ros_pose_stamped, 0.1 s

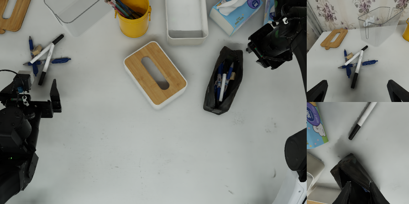R 466 -292 113, 12 8 -99, -79 -60 -14, 27. L 383 304 107, 93 5 -37, 0 -99 -13, 89. Camera 153 6 868, 23 -2 -97, 0 -100 2
right_pose: {position: {x: 0.4657, y: -0.2919, z: 0.1132}, orientation: {x: -0.894, y: 0.442, z: -0.036, w: 0.060}}
right_gripper: {position: 0.0274}
left_pose: {position: {x: 0.3834, y: 0.3040, z: 0.1068}, orientation: {x: -0.826, y: 0.035, z: -0.560, w: 0.056}}
left_gripper: {position: 0.0890}

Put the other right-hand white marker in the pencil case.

right_pose: {position: {x: 0.4829, y: -0.3229, z: 0.1080}, orientation: {x: -0.833, y: 0.546, z: -0.061, w: 0.058}}
right_gripper: {position: 0.0283}
left_pose: {position: {x: 0.3834, y: 0.3040, z: 0.1070}, orientation: {x: -0.826, y: 0.035, z: -0.560, w: 0.056}}
